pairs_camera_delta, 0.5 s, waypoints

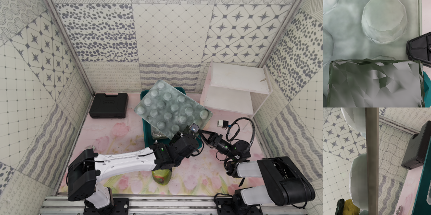R 192 121 781, -81 -52 28, 11 32 94, 4. L 118 142 746, 39 -25 88, 81 55 -20, 51. Camera 884, 0 -64 -77

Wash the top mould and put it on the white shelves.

R: position x=-1 y=-2 z=-10 rotation rx=+3.2 ry=-0.8 rz=-0.8 grip=-4 | L: position x=+51 y=-67 z=+17 rotation rx=-0.2 ry=+0.0 rz=-1.1 grip=-4
